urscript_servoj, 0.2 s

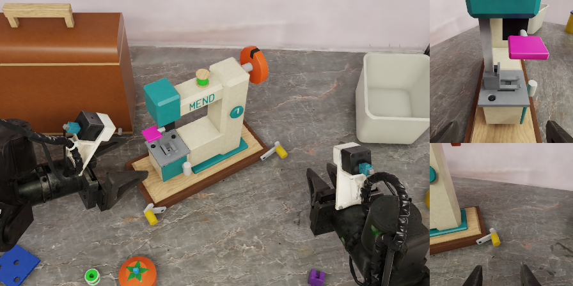R joints 21 79 7 58 7 1, 323 -201 117, 95 23 -23, 24 -97 2, 33. L joints -11 97 30 46 45 17, 353 113 113, 51 -82 -26, -85 -52 0, 75. Camera -29 0 681, 59 -4 -81, -2 -100 4
servoj([0.3634, 1.3714, 0.1305, 1.0071, 0.1182, 0.0099]) # right
rq_move(163) # right
servoj([-0.1902, 1.6937, 0.5267, 0.7946, 0.7826, 0.2894]) # left
rq_move(48) # left

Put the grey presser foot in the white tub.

servoj([0.4829, 1.4611, 0.1923, 1.1163, 0.2056, 0.0430]) # right
rq_move(161) # right
rq_move(45) # left
